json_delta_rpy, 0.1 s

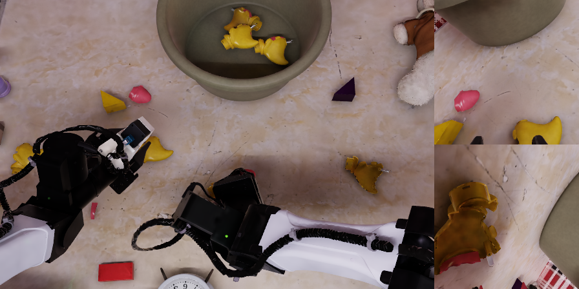R 251 -9 66, 73 -3 -68, 65 30 69, 36. L 324 181 90, 76 -43 -49, -63 -69 -37, 37. Camera -7 -1 850, 39 4 -92, 2 -100 -4

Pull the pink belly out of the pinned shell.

{"right": {"position": {"x": 1.4, "y": -7.7, "z": 2.6}, "rotation": {"roll": 5.9, "pitch": -1.4, "yaw": -3.5}, "grip": 0.33}}
